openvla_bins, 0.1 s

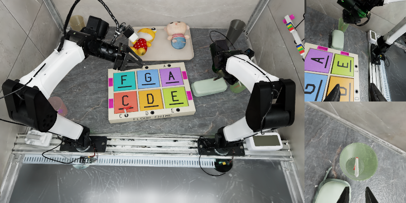R 384 -119 846, 67 9 74, 46 73 -51, 22. L -52 -147 698, 91 25 33, 10 64 -76, 37. Camera 840, 1 -45 -89

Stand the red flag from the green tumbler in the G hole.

128 128 128 128 128 128 60 129 114 124 109 131 112 105
